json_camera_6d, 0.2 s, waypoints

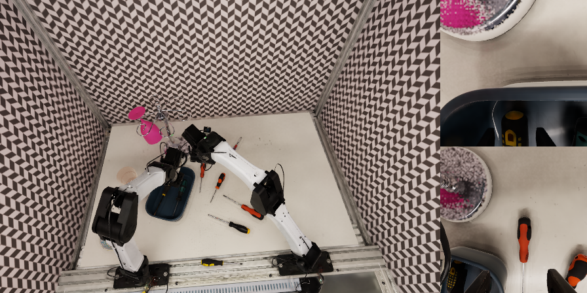R -75 48 1003, -15 21 97, 98 15 12, 48. L -219 140 1053, -13 20 97, 91 42 3, 36. Camera 993, -3 -55 -84
{"right": {"position": [-0.075, 0.048, 1.003], "rotation": [0.116, -0.967, 0.226, 0.982, 0.146, 0.119], "gripper": 0.048}, "left": {"position": [-0.219, 0.140, 1.053], "rotation": [0.399, -0.886, 0.236, 0.908, 0.418, 0.031], "gripper": 0.036}}

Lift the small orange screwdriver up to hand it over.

{"right": {"position": [-0.065, 0.059, 1.017], "rotation": [0.114, -0.966, 0.232, 0.991, 0.126, 0.035], "gripper": 0.048}, "left": {"position": [-0.228, 0.125, 1.004], "rotation": [0.328, -0.917, 0.226, 0.938, 0.344, 0.035], "gripper": 0.050}}
